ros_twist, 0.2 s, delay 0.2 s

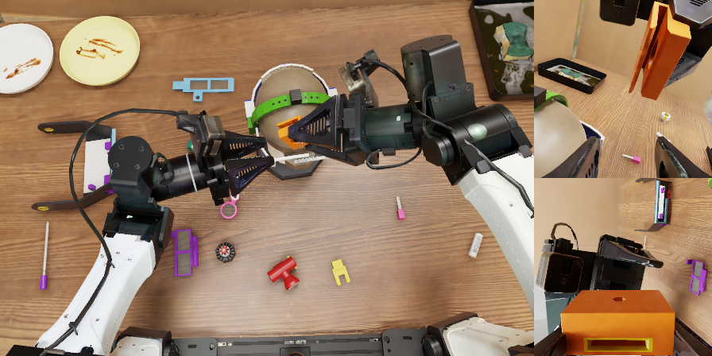R 289 -11 323, 10 91 -40, 3 -41 -91, 52. L 291 51 270, 26 -96 -1, -93 -26 28, 34. Camera 36 34 888, 33 1 -94, -3 -100 -3

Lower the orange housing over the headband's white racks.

right_twist: {linear: {x: 0.014, y: 0.012, z: -0.024}, angular: {x: -0.49, y: 0.05, z: -0.08}}
right_gripper: {position: 0.011}
left_twist: {linear: {x: -0.074, y: -0.058, z: -0.038}, angular: {x: 0.19, y: -0.24, z: 0.40}}
left_gripper: {position: 0.035}
